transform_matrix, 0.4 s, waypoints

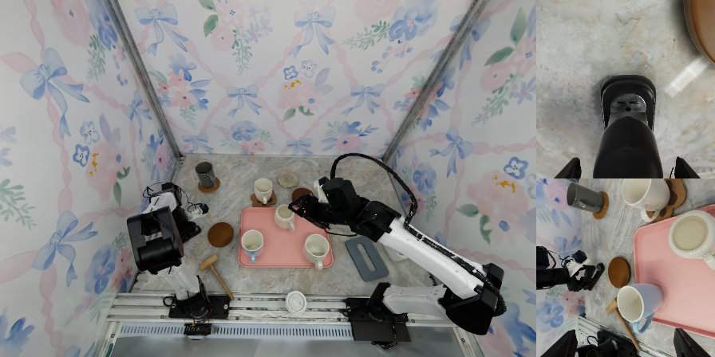R 237 -25 275, 42 63 -65, -2 -72 -70, 73. L 272 414 44, 1 1 -100, -77 -63 -1, 63. Camera -133 79 902, 63 0 -78, 1 -100 1
right matrix: 0.906 -0.019 0.423 0.237 -0.308 -0.716 0.627 -0.025 0.290 -0.698 -0.654 0.275; gripper: 0.073
left matrix: 0.634 -0.774 0.010 0.272 -0.774 -0.634 0.007 0.414 0.001 -0.012 -1.000 0.044; gripper: 0.063

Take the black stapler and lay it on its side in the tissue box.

right matrix: 0.907 -0.019 0.421 0.237 -0.307 -0.716 0.627 -0.025 0.290 -0.698 -0.655 0.275; gripper: 0.072
left matrix: 0.634 -0.773 -0.008 0.272 -0.773 -0.634 -0.003 0.414 -0.003 0.008 -1.000 0.014; gripper: 0.064
